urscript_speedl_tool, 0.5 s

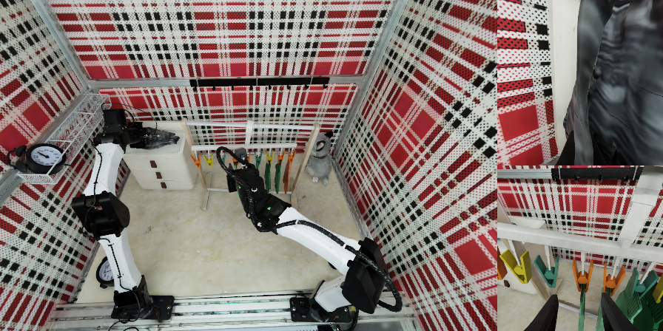R -39 546 489, -27 17 95, 96 0 27, 41. L -434 592 718, 11 55 83, 3 83 -55, 6. Camera 885, 0 75 67, 100 0 0

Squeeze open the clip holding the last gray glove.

speedl(in_tool([0.000, 0.000, 0.000, 0.00, 0.00, 0.00]), a=5) # right
rq_move(136) # right
speedl(in_tool([0.000, 0.001, 0.001, 0.00, 0.01, -0.01]), a=5) # left
rq_move(255) # left
